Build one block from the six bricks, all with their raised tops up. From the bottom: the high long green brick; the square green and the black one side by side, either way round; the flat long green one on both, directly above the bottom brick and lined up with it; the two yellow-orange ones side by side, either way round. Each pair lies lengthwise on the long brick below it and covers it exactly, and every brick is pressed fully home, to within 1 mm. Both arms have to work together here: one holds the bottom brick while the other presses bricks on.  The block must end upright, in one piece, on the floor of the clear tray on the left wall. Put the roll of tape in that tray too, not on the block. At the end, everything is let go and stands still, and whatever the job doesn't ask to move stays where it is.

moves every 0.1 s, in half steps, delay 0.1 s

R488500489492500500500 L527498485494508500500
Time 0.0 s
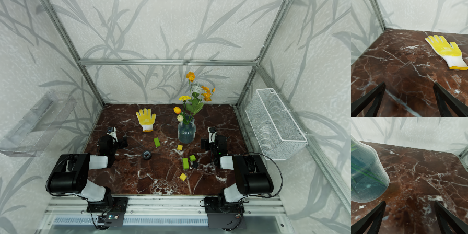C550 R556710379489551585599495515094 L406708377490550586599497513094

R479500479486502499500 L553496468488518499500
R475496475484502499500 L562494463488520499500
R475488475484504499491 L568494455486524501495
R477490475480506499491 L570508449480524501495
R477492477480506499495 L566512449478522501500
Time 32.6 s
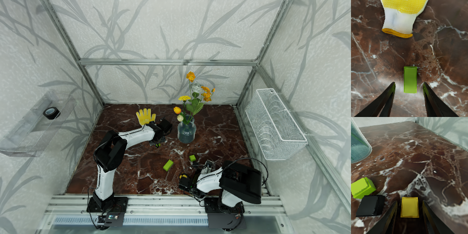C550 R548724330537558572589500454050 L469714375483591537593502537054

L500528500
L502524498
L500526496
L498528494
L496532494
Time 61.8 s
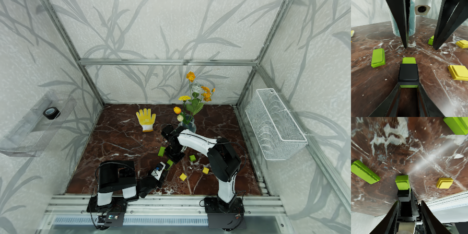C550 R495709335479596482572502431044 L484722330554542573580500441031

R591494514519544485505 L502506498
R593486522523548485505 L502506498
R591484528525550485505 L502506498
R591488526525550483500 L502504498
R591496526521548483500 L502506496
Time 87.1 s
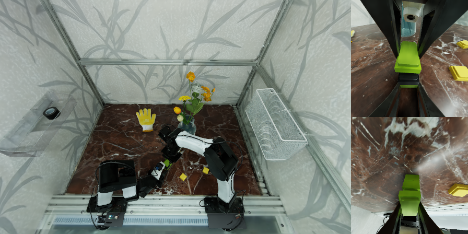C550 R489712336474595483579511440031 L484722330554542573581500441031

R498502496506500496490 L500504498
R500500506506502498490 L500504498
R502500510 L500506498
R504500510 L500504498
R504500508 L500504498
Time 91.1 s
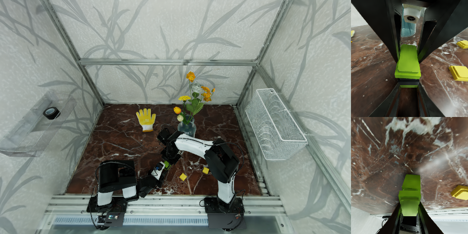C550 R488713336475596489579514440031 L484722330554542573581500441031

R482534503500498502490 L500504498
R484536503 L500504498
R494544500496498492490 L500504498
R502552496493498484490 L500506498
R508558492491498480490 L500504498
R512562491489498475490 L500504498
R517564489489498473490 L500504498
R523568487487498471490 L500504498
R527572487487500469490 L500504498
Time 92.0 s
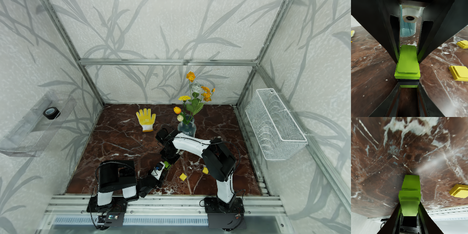C550 R488714336480597487580508440031 L484722330554542573581500441031

R529572485487500469490 L500504498
R533574485486500465490 L500506498
R537578484486500463490 L500504498
R537578484488498465490 L500504498
R537576484489498469490 L500504498
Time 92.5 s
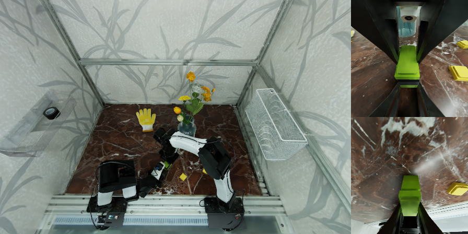C550 R488714336486598484580502440031 L484722330554542573581500441031

R535576484489498471490 L500504498
R535576484489498471490 L500504498
R535576484489498471490 L500504498
R537576484491498474490 L500504498
R537576484491498474490 L500504498
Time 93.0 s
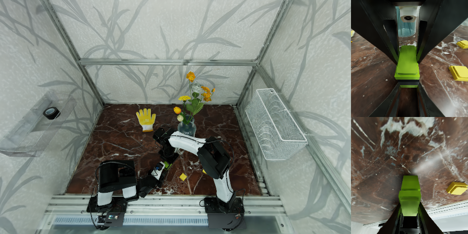C550 R488714336487598484580501440031 L484722330554542573581500441031

R537576484491498474490 L500506498
R535576486491498474490 L500504498
R535576484491498474490 L500504498
R518538493495500486490 L500504498
R500500500500500500490 L500506498
R502494500503500514490 L500504498
R506486500507500528490 L500504498
R504488498505498526490 L500504498
R498490502503498518490 L500506498
R488490505502498510490 L500504498
R488490503502498508490 L500504498
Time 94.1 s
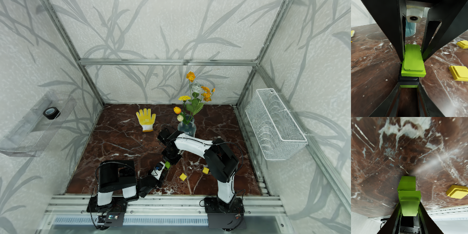C550 R490714335478597488579510439031 L484722330554542573581500441031

R494490500 L500506498
R496490498 L500506498
R498492498 L500504498
R500492496 L500504498
R502494498 L500506498
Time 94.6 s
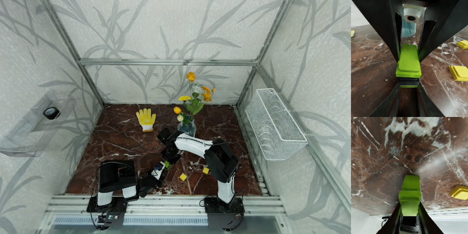C550 R488713336475596488579513440031 L484722330554542573581500441031

R502494498 L500506498
R502498498 L500504498
L500504498
L500504498
L500506498
R502506500498500500490 L500506498
R504512498 L500506498
R504514498 L500504498
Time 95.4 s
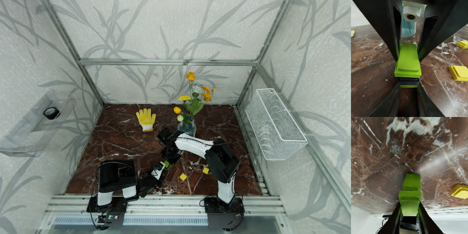C550 R488712336474596488579514440031 L484722330554542573581500441031

R504514496 L500504498
R500508498 L500506498
R498508500 L500506498
R498506500 L500504498
R498506500 L500504498
R500506500 L500504498
R498506500 L500504498
R498506500 L500506498
R498506500 L500506498
R500506500 L500504498
R488508497498498502490 L500504498
R480512495496498504490 L500506498
R474512493496496506490 L500506498
R476512495496498506490 L500504498
R474512497496498506490 L500504498
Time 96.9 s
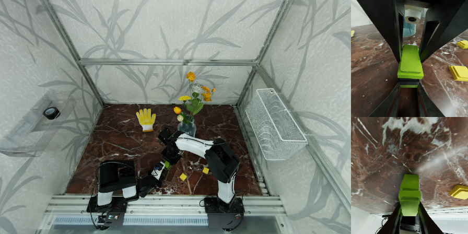C550 R488713335473595487579514440031 L484722330554542573581500441031

R472510497498496506490 L500504498
R468504497498496510490 L500506498
R468504497498496510490 L500506498
R462504496497496512490 L500504498
R458504494497494514490 L500504498
R458504494497494514490 L500504498
R458504494497496514490 L500504498
R458504494497494514490 L500506498
R458504494497494514490 L500504498
R458504494497496514490 L500506498
R458504494497496514490 L500504498
R458504494497496514490 L500504498
R458504494497494514490 L500504498
R474518491496496506490 L500506498
R487532487494496500490 L500506498
R489534487494496500490 L500504498
R497540486490498490490 L500506498
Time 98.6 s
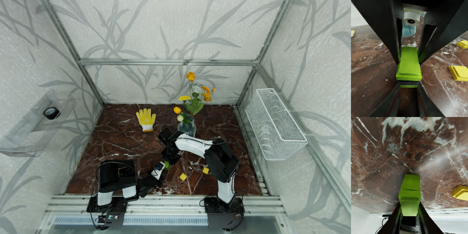C550 R488714335473595486579514440031 L484722330554542573581500441031

R505548486489498481490 L500506498
R511554484487498475490 L500504498
R515556485489498473490 L500504498
R519560483489500471490 L500506498
R523562483489500469490 L500506498
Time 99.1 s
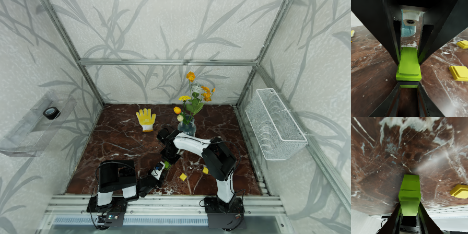C550 R488714335477596484580509440031 L484722330554542573581500441031

R529566483490500465490 L500504498
R529566483489500467490 L500506498
R533568483490500465490 L500504498
R535572486490500462490 L500506498
R535570486490500463490 L500504498
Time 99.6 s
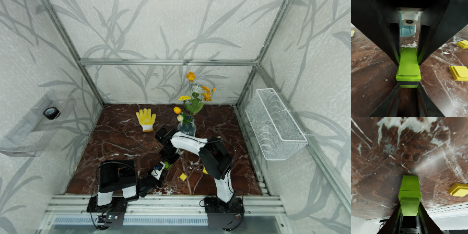C550 R488715335483597482580503440031 L484722330554542573581500441031

R535570486491500468490 L500504498
R535568486491500472490 L500504498
R535568486491500472490 L500504498
R535568486493500472490 L500504498
R535568486493500474490 L500504498
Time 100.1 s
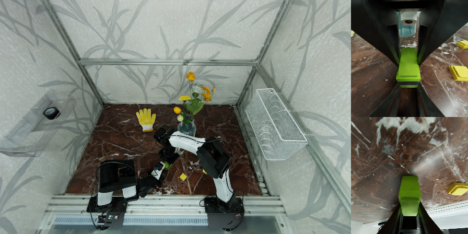C550 R488715335486597481580500440031 L484722330554542573581500441031

R535568486493500474490 L500504498
R535568486491500474490 L500504498
R535568486491500474490 L500504498
R535568486491500474490 L500506498
R518534493497500486490 L500506498
R500500498500500500490 L500504498
R500502498500500500514 L500506498
R500502498500500498514 L500506498
R500502498500500498511 L500504498
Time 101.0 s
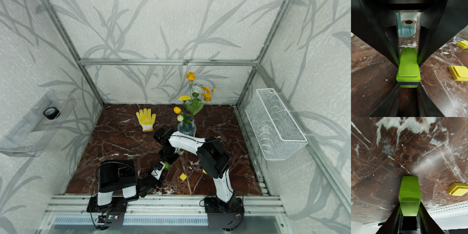C550 R488715335486597482580501440038 L484722330554542573581499441031

L500504498
R504498498 L500506498
R504498498 L500506498
R524460507 L500504498
R543422516 L500504498
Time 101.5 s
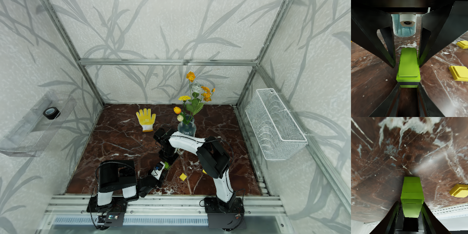C550 R488716335485597482580501440044 L484722330554542573581499441031

R556426493498504500500 L500506498
R565442469498506504500 L500506498
R571472437496506502500 L500504498
R552492446494504500500 L500504498
R544502450496506502507 L500506498
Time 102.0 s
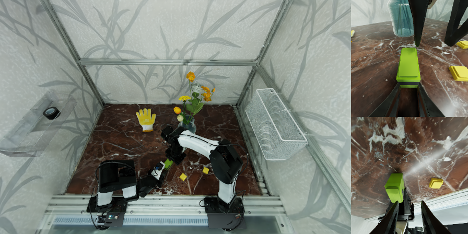C550 R499707331486597481579500438044 L484722330554542573581499441031

R540504456498508504507 L500506498
R544506452498510504500 L500506498
R534500463500510506500 L500504498
R519508479502510506500 L500504498
R511516488502508506500 L500506498
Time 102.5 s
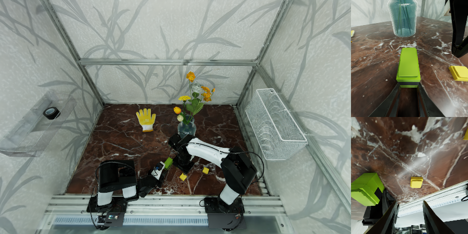C550 R508710321486597478578497437050 L484722330554542573581500441031

R506520494502508506500 L500506498
R502518496502506506500 L500504498
R500512500502506506500 L500504498
R498508502504506506500 L500506498
R500508500502506504500 L500506498
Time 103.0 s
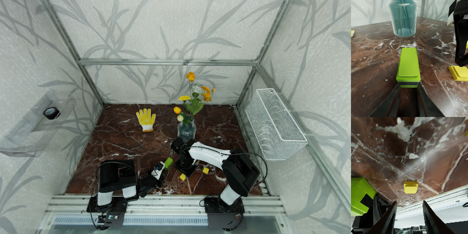C550 R511715318485596478577497436050 L484722330554542573581500441031

R502508498502506504500 L500504498
R502506498502506504500 L500504498
R500502500502506504500 L500506498
R498496504502506504500 L500504498
R498494506502506504500 L500504498
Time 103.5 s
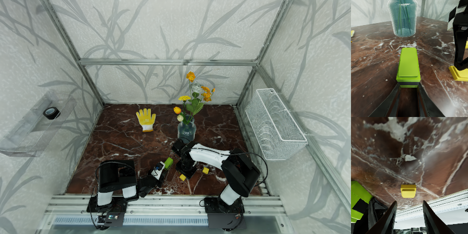C550 R511717317484596478576498435050 L484722330554542573581500441031

R498494504502504504500 L500504498
R498494502 L500506498
R500494502 L500506498
R500494502 L500506498
L500504498
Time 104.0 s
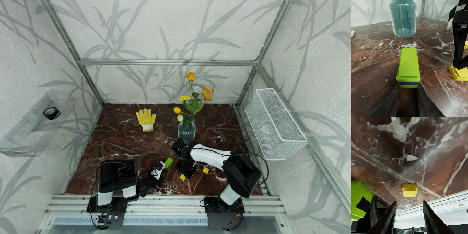C550 R511717318483596479576499435050 L484722330554542573581500441031

L500504498
L500506498
L500506498
R500512498 L500504498
R500520498 L500504498
R500526498500502500500 L500504498
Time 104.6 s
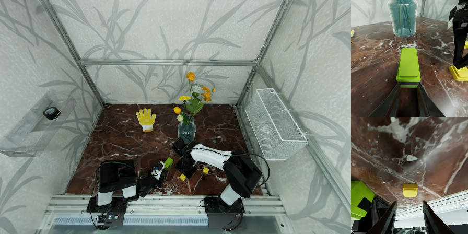C550 R511718317482596479575500434050 L484722330554542573580500441031

R498524502 L500506498
R496522502 L500504498
R496524502 L500504498
R498526502 L500504498
R500530500 L500506498
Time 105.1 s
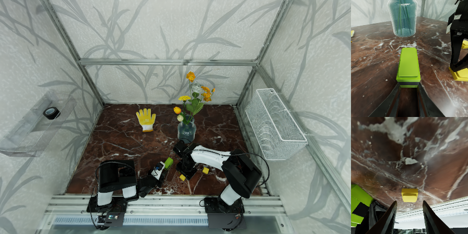C550 R511720318481596481574501433050 L484722330554542573580500441031

R500526500 L500506498
R500520500 L500506498
R500514500 L500504498
R500514498 L500504498
R502514498 L500506498
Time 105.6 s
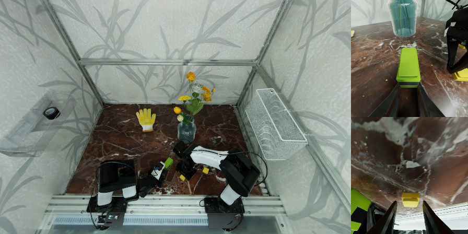C550 R511722318480596481574502433050 L484722330554542573580500441031

R502510496 L500506498
R502506498 L500504498
L500504498
L500506498
R500500498500500498468 L500506498
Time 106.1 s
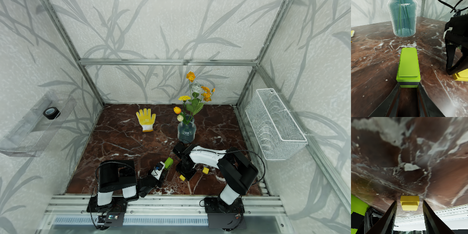C550 R511724318482596480574500433050 L484722330554542573580500441031

R500500500500500498468 L500504498
R500500500500500498483 L500504498
R500500500500500498489 L498506498
R500500500500500500489 L500504498
R500500500500500500489 L500504498
R500458500 L500506498
R498414500 L500506498
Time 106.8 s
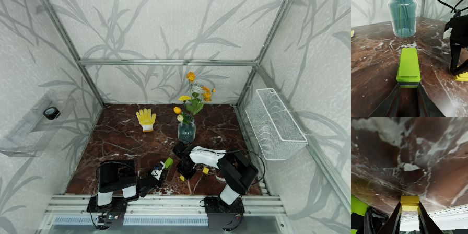C550 R511724317482596479574499433031 L484722330554542573580500441031

R473390525502498504490 L500506498
R452382546503496512490 L500504498
R444416552501492512490 L500504498
R446454544496490510490 L500506498
R448480542492490508490 L500506498
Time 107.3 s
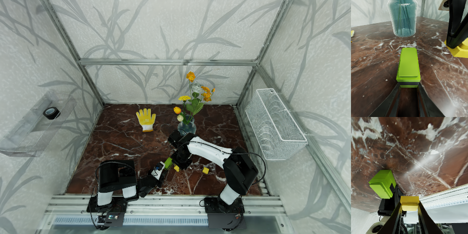C550 R502706326477596482575506434031 L484722330554542573580500441031

R446484544495490512490 L500504498
R444480546499490514490 L500506498
R450480538499490514490 L500506498
R459482532499490512490 L500506498
R469484525500492510490 L500504498
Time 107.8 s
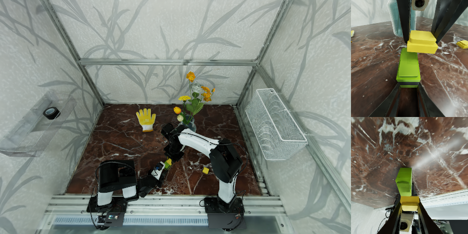C550 R491705335473594479577508437031 L484722330554542573580500441031

R480494509500494508490 L500504498
R486500499500496508490 L500504498
R488506495500496506490 L500506498
R486510491500496506490 L500504498
R486514491502496506490 L500504498
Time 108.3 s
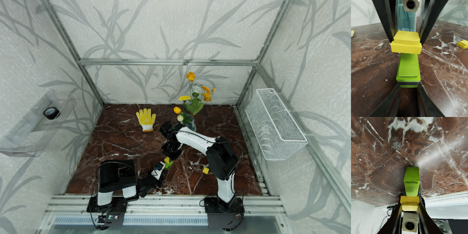C550 R489705336471593478578509438031 L484722330554542573580500441031

R486516489502498506490 L500506498
R486512491502498506490 L500504498
R486504495502498506490 L500504498
R486498499502498506490 L500504498
R488496499 L500506498
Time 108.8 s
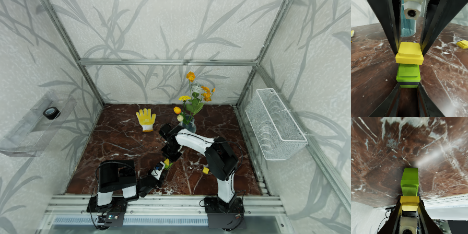C550 R488708335472593477578509438031 L484722330554542573580500441031

R490496498 L500504498
R490496498 L500504498
R490496498 L500504498
R492496498 L500504498
R496498500 L500504498
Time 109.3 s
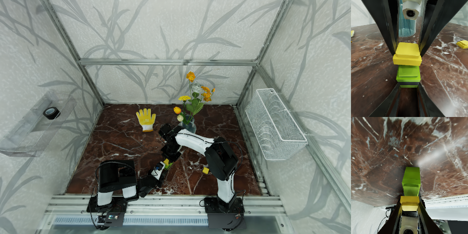C550 R487708335471593477578510439031 L484722330554542573580500441031

L500506498
L500506498
L500504498
L500504498
L500504498
R500502494 L500506498
R498506490500500502490 L500504498
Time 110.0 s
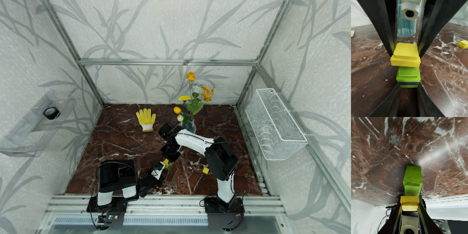C550 R487708334470593477578510439031 L484722330554542573580500441031

R497508486502498504490 L500504498
R495502488502498506490 L500506498
R494496494504500506490 L500506498
R494496494 L500506498
R496496496 L500504498
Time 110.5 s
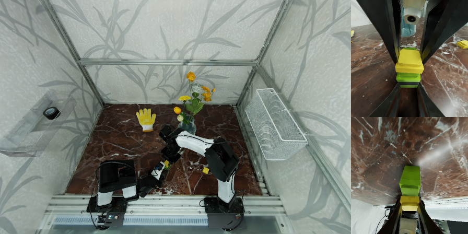C550 R487710333469592477579512439031 L484722330554542573580500441031

R498494498 L500504498
R498494500 L500506498
R498494500 L500504498
R498494500 L500504498
R500494500 L500504498
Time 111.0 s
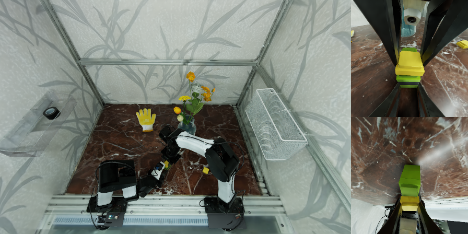C550 R487710332468592477579512439031 L484722330554542573580500441031

R502494502 L500504498
R502496502 L500504498
R502496504 L500504498
R502496502 L500506498
L500504498
L500504498
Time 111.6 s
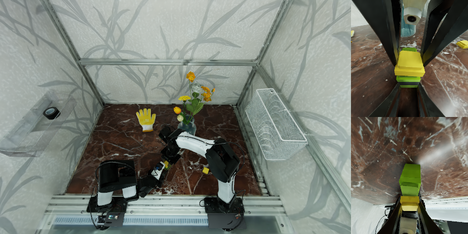C550 R486709332468592478579513440031 L484722330554542573580500441031

L500504498
L500504498
L500506498
R500506502 L500504498
R502512502 L500504498
R502512502 L500506498
R502510500 L500504498
R500508500 L500506498
R500506500 L500506498
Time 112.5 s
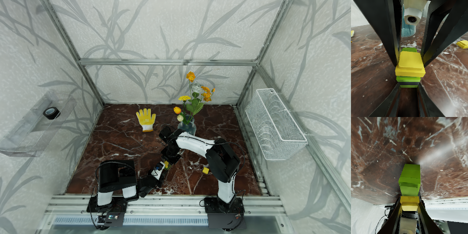C550 R486710332467592478579513440031 L484722330554542573580500441031

R502508500 L500504498
R502508500 L500504498
R502506500 L500506498
R502506500 L500506498
R502506498 L500504498
R502506498 L500504498
R502504498 L500504498
R502504498 L500506498
